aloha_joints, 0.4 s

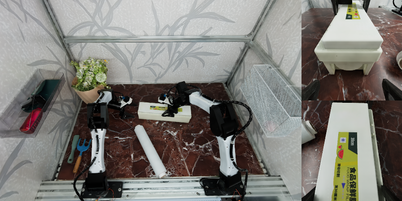R joints 20 127 99 -37 -40 -54, 440 -31 75, 8 71 -70, 99 -11 0, 85. L joints 3 155 128 -84 69 113, 459 167 39, -11 -93 -34, -99 11 2, 95. Camera -142 66 880, 63 -1 -77, -2 -100 0
[0.060, 2.711, 2.233, -1.469, 1.196, 1.968, 1.00, 0.342, 2.217, 1.724, -0.639, -0.696, -0.950, 0.89]

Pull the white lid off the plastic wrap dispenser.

[0.017, 2.683, 2.167, -1.302, 1.210, 1.858, 1.00, 0.342, 2.217, 1.724, -0.639, -0.697, -0.949, 0.77]
